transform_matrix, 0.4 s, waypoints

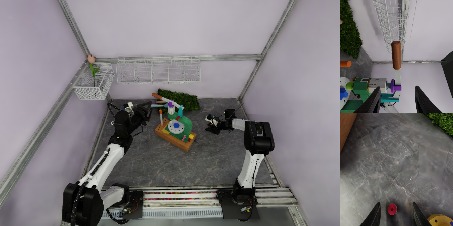R 444 -232 25, 36 63 -69, 87 -49 1, 41. L 378 155 337, 82 -57 -1, 0 -3 100, 45. Camera -113 59 888, 63 -1 -78, -2 -100 0
right matrix: 0.330 0.871 0.363 0.444 0.605 -0.490 0.628 -0.232 0.725 0.013 -0.688 0.025; gripper: 0.041
left matrix: 0.570 -0.004 0.822 0.378 0.822 -0.029 -0.569 0.155 0.026 1.000 -0.013 0.337; gripper: 0.045

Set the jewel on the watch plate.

right matrix: 0.349 0.866 0.358 0.439 0.612 -0.500 0.612 -0.229 0.709 0.006 -0.705 0.018; gripper: 0.040
left matrix: 0.570 -0.005 0.822 0.378 0.822 -0.030 -0.569 0.155 0.027 1.000 -0.013 0.337; gripper: 0.046
